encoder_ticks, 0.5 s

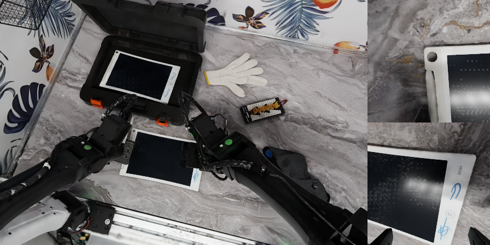R joints 50 105 72 -44 -10 45, 222 5 56, 0 29 -96, 11 -95 -29, 79. L joints -22 71 27 -27 -6 -16, 224 236 14, 35 -2 -94, -7 -100 -1, 0. Camera 93 9 752, 32 8 -94, 23 -97 0
2620,3239,2863,1549,1934,2555,79,1796,2851,2358,1745,1977,1861,0

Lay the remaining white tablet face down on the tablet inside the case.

2605,3284,2870,1595,1927,2502,80,1793,2851,2357,1749,1979,1861,0
